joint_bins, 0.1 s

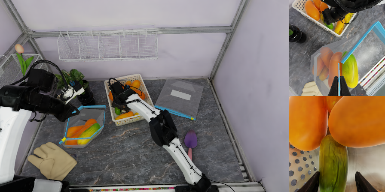R joints 40 148 137 -50 6 51, 481 75 52, 44 23 -87, -15 -93 -33, 62. L joints -9 81 106 -90 16 27, 260 214 317, 34 -35 -87, -66 -75 5, 1. Camera -121 -60 875, 63 -1 -77, -3 -100 -1

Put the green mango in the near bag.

128 131 133 127 128 128 175 128 128 128 128 128 128 0
